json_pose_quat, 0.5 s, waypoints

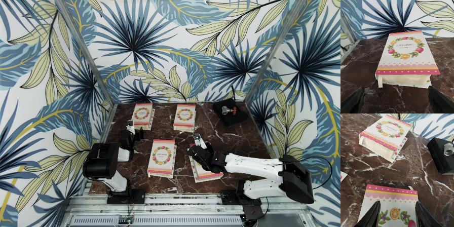R 244 -110 132, 82 -1 -57, 21 -92 32, 52. L 389 313 92, 95 3 -32, 2 -100 -3, 93. Camera -140 45 879, 64 3 -77, 1 -100 -3
{"right": {"position": [0.244, -0.110, 0.132], "rotation": [0.094, 0.870, 0.169, 0.454], "gripper": 0.052}, "left": {"position": [0.389, 0.313, 0.092], "rotation": [0.021, -0.813, 0.000, -0.582], "gripper": 0.093}}

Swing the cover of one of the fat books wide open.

{"right": {"position": [0.197, -0.079, 0.130], "rotation": [0.197, 0.857, 0.202, 0.432], "gripper": 0.034}}
